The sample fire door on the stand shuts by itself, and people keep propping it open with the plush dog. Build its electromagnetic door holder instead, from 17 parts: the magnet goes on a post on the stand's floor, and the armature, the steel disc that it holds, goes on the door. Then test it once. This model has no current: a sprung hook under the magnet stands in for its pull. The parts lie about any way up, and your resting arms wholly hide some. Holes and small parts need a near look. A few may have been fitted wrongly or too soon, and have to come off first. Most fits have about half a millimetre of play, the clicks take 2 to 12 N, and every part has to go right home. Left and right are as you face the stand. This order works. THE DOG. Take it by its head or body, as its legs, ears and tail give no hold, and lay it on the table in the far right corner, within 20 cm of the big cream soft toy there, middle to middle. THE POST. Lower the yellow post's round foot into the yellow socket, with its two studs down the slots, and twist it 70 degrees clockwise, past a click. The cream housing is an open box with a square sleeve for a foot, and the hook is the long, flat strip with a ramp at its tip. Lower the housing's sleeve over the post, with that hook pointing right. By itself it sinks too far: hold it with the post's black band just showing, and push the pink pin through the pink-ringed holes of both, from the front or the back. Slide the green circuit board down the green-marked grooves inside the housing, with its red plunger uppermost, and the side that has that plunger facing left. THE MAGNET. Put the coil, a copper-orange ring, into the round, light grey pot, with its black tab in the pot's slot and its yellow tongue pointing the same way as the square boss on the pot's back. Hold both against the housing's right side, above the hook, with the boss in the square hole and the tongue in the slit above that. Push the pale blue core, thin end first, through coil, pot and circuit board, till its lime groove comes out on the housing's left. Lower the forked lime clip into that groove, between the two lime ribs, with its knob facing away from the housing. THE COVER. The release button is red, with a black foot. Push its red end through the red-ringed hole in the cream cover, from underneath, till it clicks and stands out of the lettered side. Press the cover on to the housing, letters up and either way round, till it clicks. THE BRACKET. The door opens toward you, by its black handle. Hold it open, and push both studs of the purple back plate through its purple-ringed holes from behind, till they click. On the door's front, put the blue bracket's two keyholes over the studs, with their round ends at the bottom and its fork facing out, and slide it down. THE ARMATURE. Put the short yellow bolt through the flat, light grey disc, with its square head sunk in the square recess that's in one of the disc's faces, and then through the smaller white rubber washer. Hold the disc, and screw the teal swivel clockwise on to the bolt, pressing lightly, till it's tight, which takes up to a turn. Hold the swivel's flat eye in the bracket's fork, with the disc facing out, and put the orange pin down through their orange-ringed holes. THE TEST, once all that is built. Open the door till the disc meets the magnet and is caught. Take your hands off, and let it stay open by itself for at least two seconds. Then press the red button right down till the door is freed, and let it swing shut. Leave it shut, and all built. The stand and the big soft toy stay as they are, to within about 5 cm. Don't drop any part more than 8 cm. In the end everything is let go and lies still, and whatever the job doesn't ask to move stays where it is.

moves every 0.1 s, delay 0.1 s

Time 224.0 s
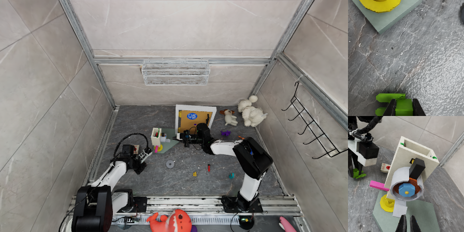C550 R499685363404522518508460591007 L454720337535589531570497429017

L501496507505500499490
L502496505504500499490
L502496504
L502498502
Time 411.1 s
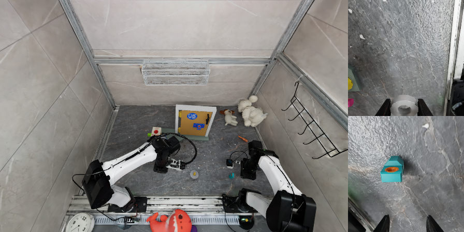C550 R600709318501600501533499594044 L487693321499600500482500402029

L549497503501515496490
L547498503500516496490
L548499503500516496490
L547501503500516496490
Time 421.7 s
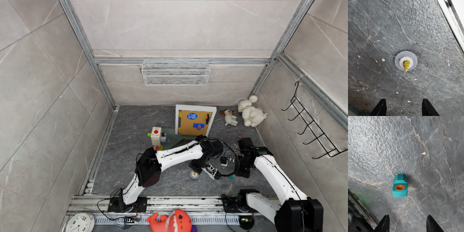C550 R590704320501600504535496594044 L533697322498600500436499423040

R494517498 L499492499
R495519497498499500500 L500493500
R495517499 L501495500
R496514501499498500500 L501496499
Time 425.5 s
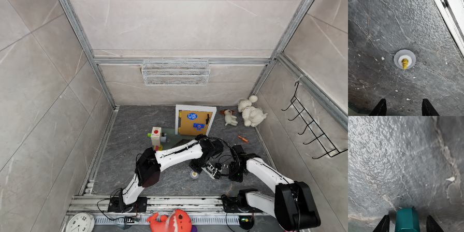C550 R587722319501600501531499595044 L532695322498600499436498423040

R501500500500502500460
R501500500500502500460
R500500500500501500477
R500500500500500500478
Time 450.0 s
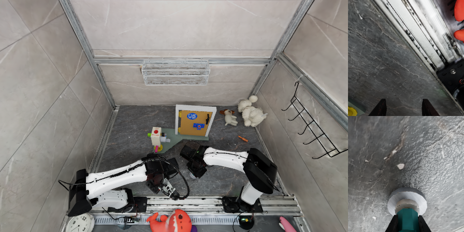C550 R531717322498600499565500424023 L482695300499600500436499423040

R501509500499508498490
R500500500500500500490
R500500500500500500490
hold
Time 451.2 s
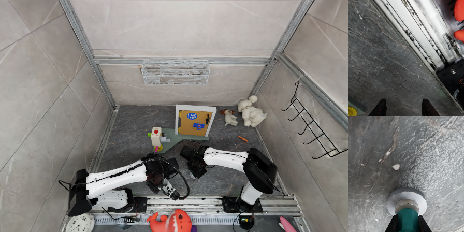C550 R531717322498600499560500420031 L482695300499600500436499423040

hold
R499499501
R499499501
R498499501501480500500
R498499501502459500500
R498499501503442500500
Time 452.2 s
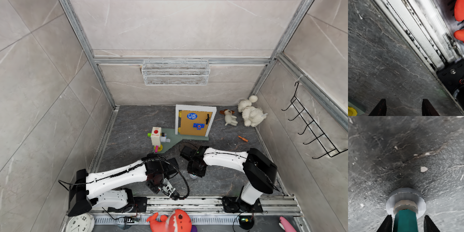C550 R531717322499600499597501476038 L482695300499600500436499423040

R499499501503425500500
R498499501503425500500
R499499501503425500500
R499499501503424500500
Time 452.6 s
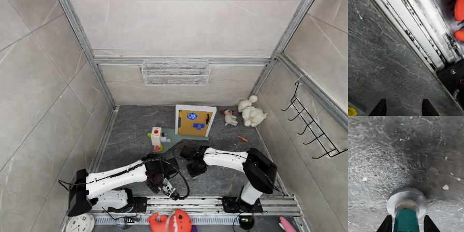C550 R531717322499600499589502545038 L482695300499600500436499423040

R499499501503424500500
R498499501503424500500
R499499501504425500500
R499499501504425500500
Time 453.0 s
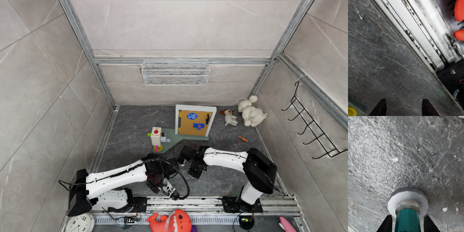C550 R531717322498600499538501593038 L482695300499600500436499423040

R499499501504425500500
R499499501504424500500
R499499501504424500500
R499499501503424500500
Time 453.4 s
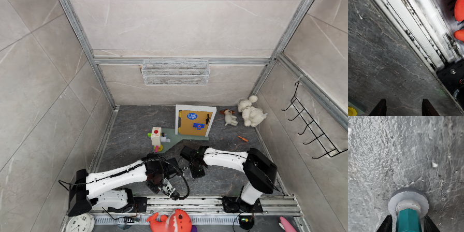C550 R531717322498600500468500595038 L482695300499600500436499423040

R499499501503424500500
R499499501503424500500
R499499501503424500500
R498499501503445500500
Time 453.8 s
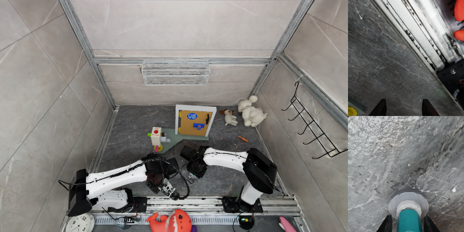C550 R531717322498600500414498551038 L482695300499600500436499423040

R498499501502466500500
R499498501501482500500
R499499501501491500500
R499499501500495500500
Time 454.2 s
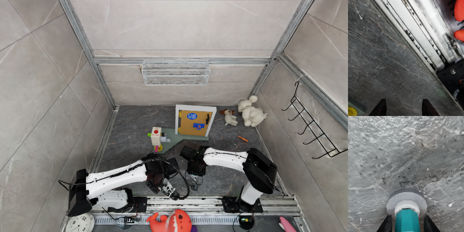C550 R531717322497600500402497517038 L482695300499600500436499423040

hold
hold
hold
R500499500500500500463
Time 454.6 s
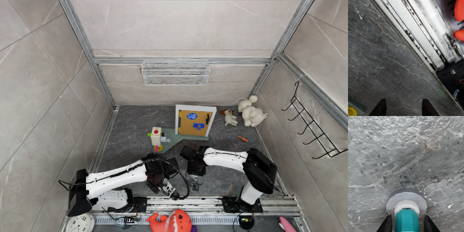C550 R531717322497600500401497513038 L482695300499600500436499423040

R500499500500501500463
R500499500500501500478
R500499500500501500478
R500499500500501500478
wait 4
R500500500499520500490
R500501500498538500490
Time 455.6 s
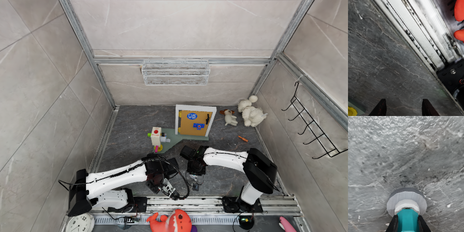C550 R531717322497600500401497515023 L482695300499600500436499423040

R500503500498554500490
R500505500497562500490
R500506500497566500490
R500507501497568500490
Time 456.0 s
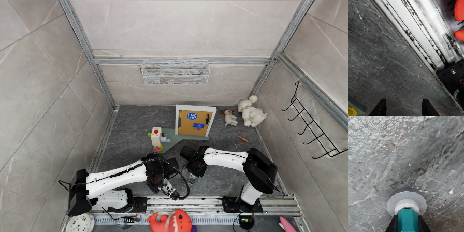C550 R530717322497600500419497558023 L482695300499600500436499423040

R500508500497569500490
R500509499497569500490
R501509499496570500490
R502511499496570500490
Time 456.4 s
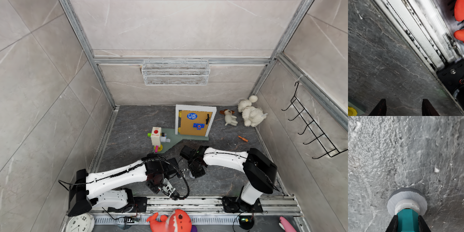C550 R530717322497600501471498596023 L482695300499600500436499423040

R502512499496570500490
R502514497496570499490
R502514497495570499490
R503514498495570499490
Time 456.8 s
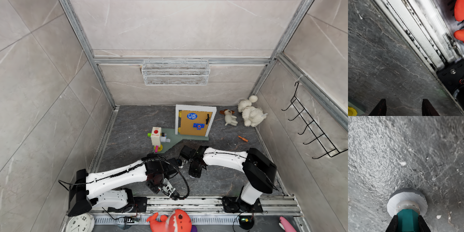C550 R530718323497600501537500593023 L482695300499600500436499423040

R504513498496570500490
R503513497496570500490
R503514497496570500490
R503513497495570499490
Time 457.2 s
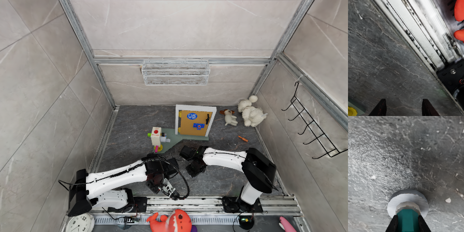C550 R530718323498600501586502551023 L482695300499600500436499423040

R504513497495570500490
R503513497495570500490
R503513497495570500490
R503513496495570500490
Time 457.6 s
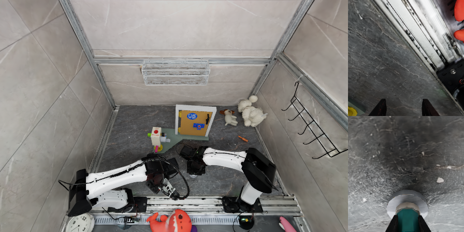C550 R530718323497600501599503487023 L482695300499600500436499423040

R504513496495570500490
R504513495494570499490
R505513495495551499490
R505513494496532498490
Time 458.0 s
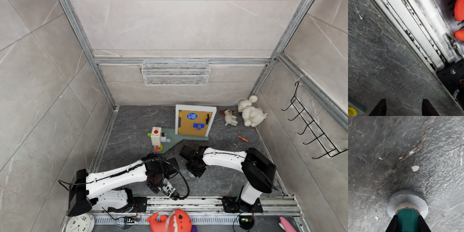C550 R529718324496600501571503429023 L482695300499600500436499423040

R506513494496516498490
R506514494497508498490
R500500500500500500490
R500500500500500500490
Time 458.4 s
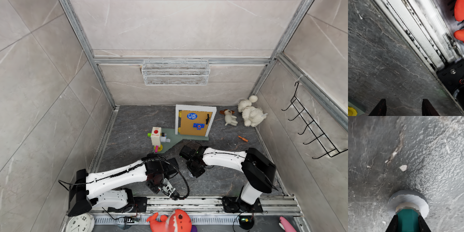C550 R529718324496600501556504417023 L482695300499600500436499423040

hold
hold
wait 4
R501492499 L507493503497498494532
R502484498500499500490 L515487507495496488532
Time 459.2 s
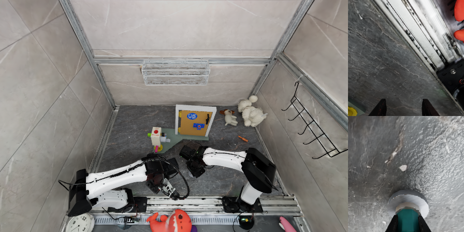C550 R529718324496600501556504417023 L482695300499600500437499423047

R498474496499494503490 L519482511493492482517
R493466496500490508490 L522477512492491478500
R490465498502484514490 L520476511490490477500
R489469499504481517490 L520476510489490477500
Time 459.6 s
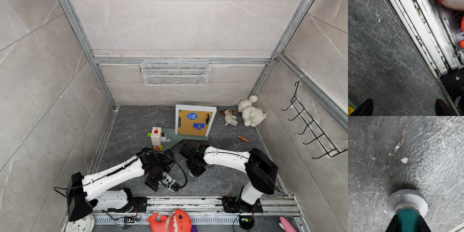C550 R528713323493600500560504420023 L484691304512599494446502416071

R489472500505479519490 L519476509489490477500
R490475501506478519490 L519476509490490477500
R490475500506478519490 L519474510490489476500
R489473501507477520490 L520473511489488476500
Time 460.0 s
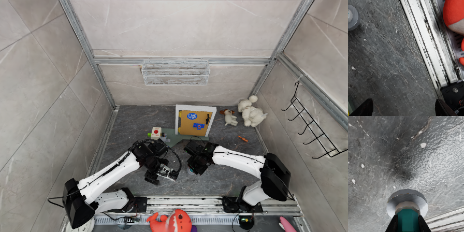C550 R526705323478597501571517432023 L486687309531594487461500408071

R488472501508477521490 L519475510488487476500
R488471501508477522490 L518478509488488477500
R485468502509477522490 L518478509488488477500
R483464503510476523490 L518477510488487477500
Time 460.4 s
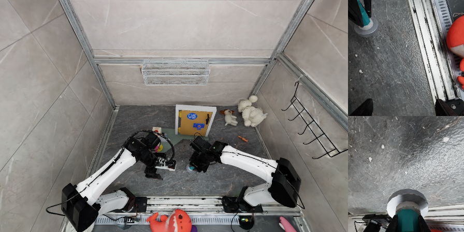C550 R525697324461592500578533447023 L488682313550585484476496403071

R482462503510476524490 L518476511488487476500
R482459503511476525490 L517476511488487476500
R482457504511476526490 L517475512488487476500
R481455503512475527490 L517473512488487476500
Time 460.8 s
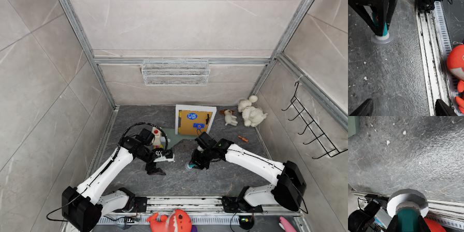C550 R523691325448585495580547463023 L491677317566573485491488401071

R483457502511476526490 L516472513489487475500
R485460499509476525490 L516471514489487475500
R486460499509476525490 L515470515489487475500
R486459498509476526490 L515468516490487475500
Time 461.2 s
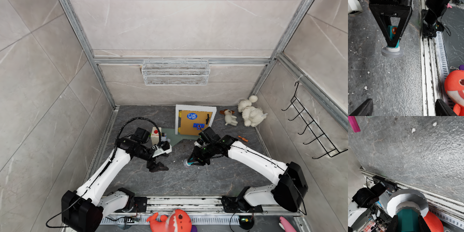C550 R521684326435575488575562480023 L493672322581558490504478403071

R486461498509476526490 L514467517490487475500
R487463497508476525490 L513466518491487475500
R488463497508476525490 L515466516492488475500
R489462497508476526490 L516466513494489476500
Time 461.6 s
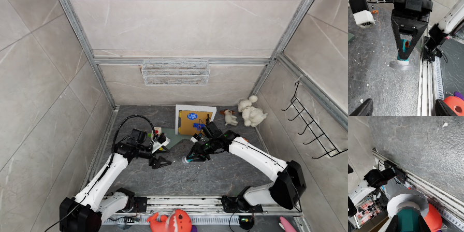C550 R519675327425563479565576497023 L496667326591542499515465407071

R490465499507479523490 L518474509496493481500
R491469500506482520490 L518480507499496486500
R493473500505486517490 L517486506501498491500
R494478499503489515490 L514490505502499494500
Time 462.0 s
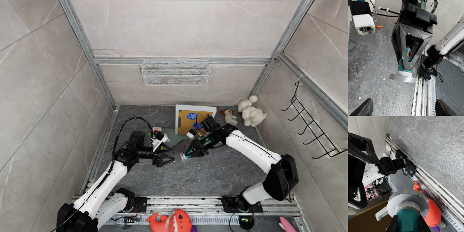C550 R516669329421553469552585511023 L500664328596529505518455413071

R496481499502491513490 L512492504503499496500
R495483500501493511490 L511495503504500497500
R495484501502494510490 L510498502504501498500
R495484501502494510490 L510499502504501498500
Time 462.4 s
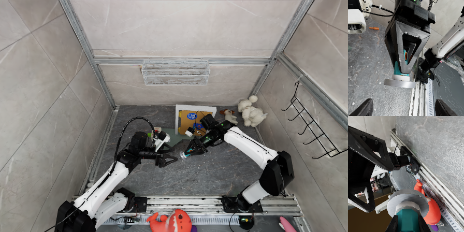C550 R516666329420549465547587515023 L503664327596527505517453413071

R496485500501495510490 L508498503504501498500
R497487500500496509490 L506497504504500498500
R497488499500497508490 L504495505504500498500
R497488499500497508490 L504495504504500498500
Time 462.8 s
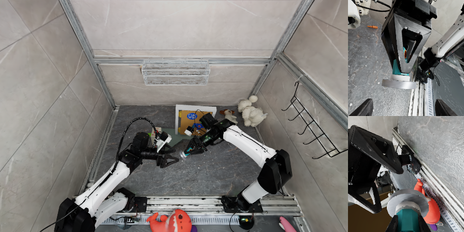C550 R515665330420548464545588517023 L504665327596527504517453413071

R496488500500497508490 L504495504505500498500
R496488500500497508490 L504494503505500497500
R497489500500498507490 L503495503504500498500
R498492499500499505490 L502496502503500498500
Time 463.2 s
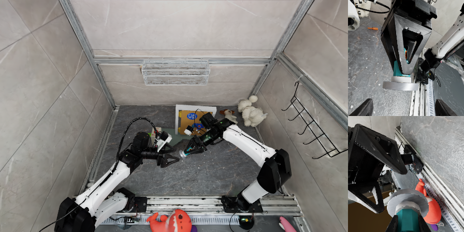C550 R515664330419546462542589518023 L505664328596526504516454413071

R499495499500499503490 L501498502
R499497500
hold
hold
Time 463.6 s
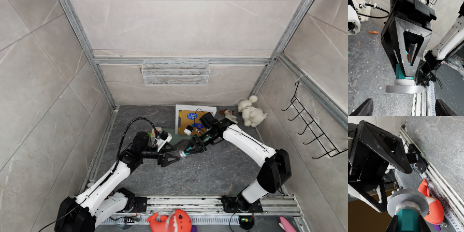C550 R515663329418542461539591518023 L505663328597524505516456411071

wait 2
L502501501499499501500
L505501502499498501500
L508501503499497501500
L511500503499497500500
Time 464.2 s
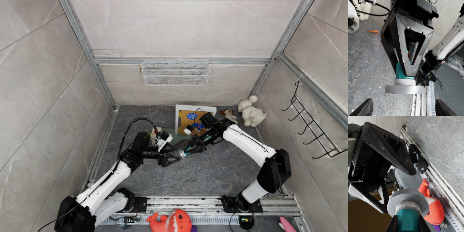C550 R514662330418542461538591518023 L506664328597525505516455412071

L512500504
L511501504
L507500505
L506499504
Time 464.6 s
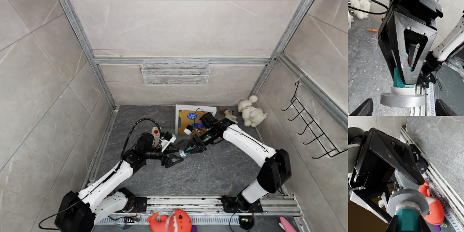C550 R514662330418542461538591518023 L510665328596526505517454413071

L507499503
L508500502501500500500
L508501502
L507501502
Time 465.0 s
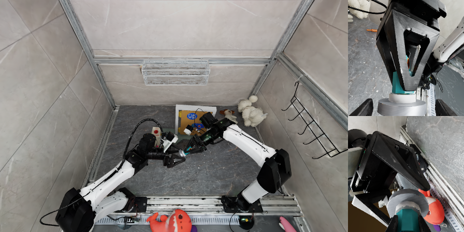C550 R514662330418542461538591518023 L512666328596526505517454413071

L505498502
L503496502
L501497503
L501498502
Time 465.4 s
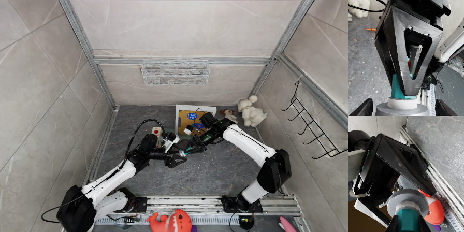C550 R514662330418542461538591518023 L514666328596526505517454413071

L500498502
L500498502
L500498501
hold
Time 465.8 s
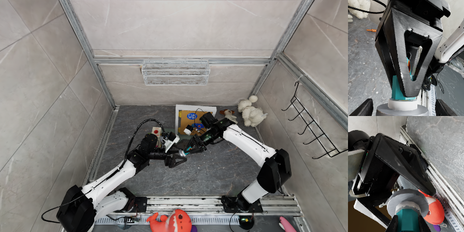C550 R514662330418542461538591518023 L514666328596526506517454413071

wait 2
L500499500500500500460
L500499500500500500460
L500499500500500500460
L500499500500501500460
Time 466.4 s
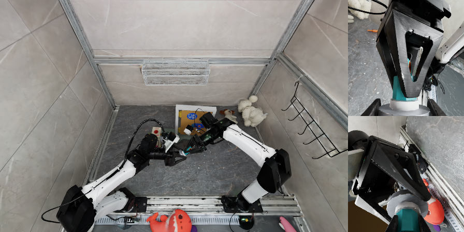C550 R514662330418542461538591518023 L514666329596526506518455413052

L500499500500501500460
L500499499500501500460
L501499499
L501499499
hold
L500498499
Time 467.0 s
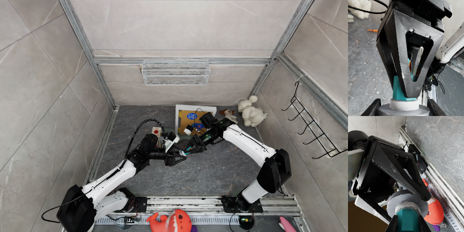C550 R515662330418543461539590518024 L514666329596526506518454413052

L500498499
L500498499
L501498498
L500498498
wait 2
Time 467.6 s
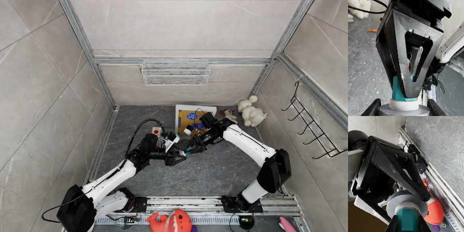C550 R515663330418543461539590518024 L514666328596526506518454413052

hold
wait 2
R500499499496502499490
R500500500492504497490
R500500500488506495490
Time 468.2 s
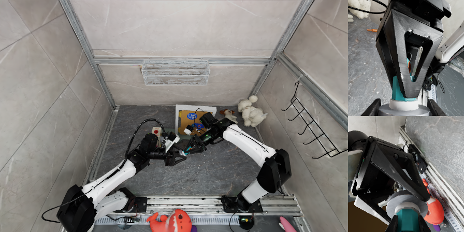C550 R515663330418543461540590517023 L514666328596527506518455413052

R500499499486507494490
R500499500485508494490
R500500500485508494490
R500499500485508494490
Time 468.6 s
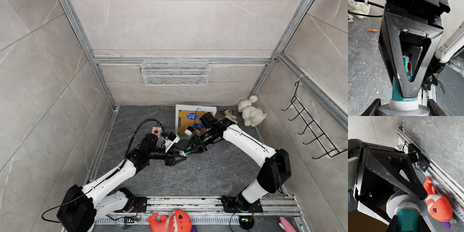C550 R515663330418543461545589503023 L514666328596526506518455413052

R500500499485508494490
R500500500500500500490
R500500500500500500490
hold
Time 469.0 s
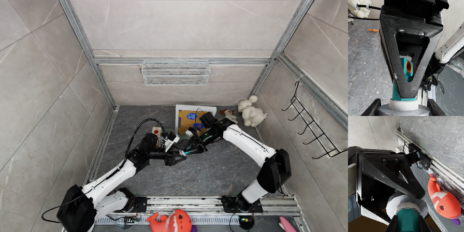C550 R514662330418543462548587494023 L514666329596526506518454413052

hold
hold
R500500500500500500514
R500500500500500500510
R500500500500500500509
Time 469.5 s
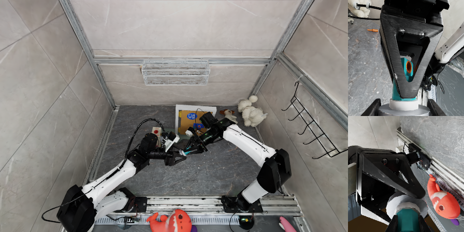C550 R514662330418543462548587494029 L514666328596526505517454413052

L500501502
L500503504
L501503504499497501490
R507498499500498500500 L501503504499497501490
R514496498501497500500 L500503505499497501490
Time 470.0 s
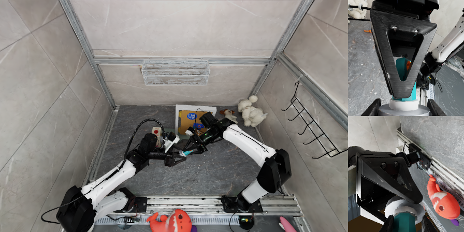C550 R514662330418543462548588495034 L514665327597525504515455412052

R521492500 L500503505499497501490
R525491501 L500503505
R523492502 L500502503
R520494503498498499500 L500502502
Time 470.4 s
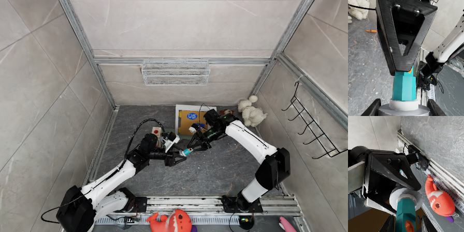C550 R520659334418544463548588498034 L514665328596526505517455412052

R519502499501501494500
R520509498505503490500
R525510496510505486500
R531509494514507484500
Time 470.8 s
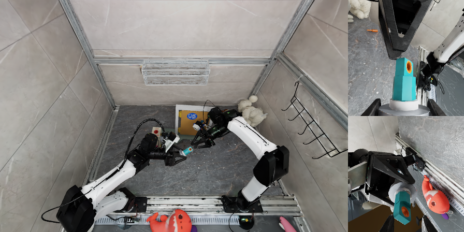C550 R525659337419547466551586499034 L514666328596526506518454413052

R535506494517508484500
R536506495517508483500
R536508497517508483500 L504499509497494497490
R536511499516507483500 L509498518494488494490
